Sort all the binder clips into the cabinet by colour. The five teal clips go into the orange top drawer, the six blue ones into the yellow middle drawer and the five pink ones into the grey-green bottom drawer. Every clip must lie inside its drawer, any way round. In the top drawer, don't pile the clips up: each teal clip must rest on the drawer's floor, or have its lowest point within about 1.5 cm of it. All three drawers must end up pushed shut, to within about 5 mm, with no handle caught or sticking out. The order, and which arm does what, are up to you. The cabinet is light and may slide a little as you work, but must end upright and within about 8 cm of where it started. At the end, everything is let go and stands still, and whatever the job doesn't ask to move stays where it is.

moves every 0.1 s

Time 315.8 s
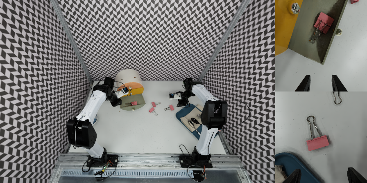C551 R580699380472596508500492600071 L467676365530591528556507417031

R495514492489481504505 L470492470496483496500
R494514492489482505500 L472493470496484496500
R495512488490487505500 L481495477497489497500
R495514485490490504500 L485497479497491497500
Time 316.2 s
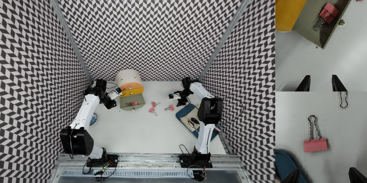C551 R579702382470596501485495599074 L459673360529591530567504426031

R495515484491493504500 L487499481497492497500
R494517487491495504500 L486499480497491497500
R494518488492496504500 L488498481498492498500
R494517488492496503500 L491497483499494498500
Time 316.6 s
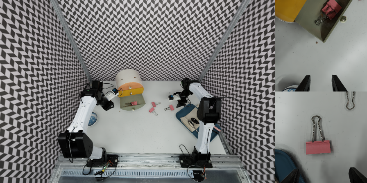C551 R579705381470595498481496598074 L455672357529591531572501430031

R494516489493496503500 L492498484498494498500
R494516488492497503500 L492500485498494498500
R494517488492497503500 L492500485498495499500
R494518488492497503500 L492500485498495499500
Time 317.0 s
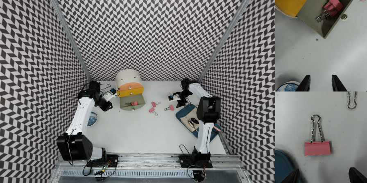C551 R579706382470595497479496598074 L452672355529591531575499433031

R495515488492497503500 L495500487499496499500
R495513487492498503500 L497501489499497499500
R495511487492498503500 L499501490
R495510487492499503500 L499501491
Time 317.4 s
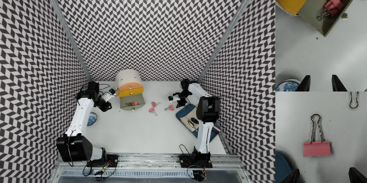C551 R579707382470595497478496598074 L451671354529591531575499434031

R495510487492499503500 L499501491
R495510487492499503500 L499501492
R495510487492499503500 L499501492
R495510487492499503500 L499501493
R495510487492499503500 L499501494
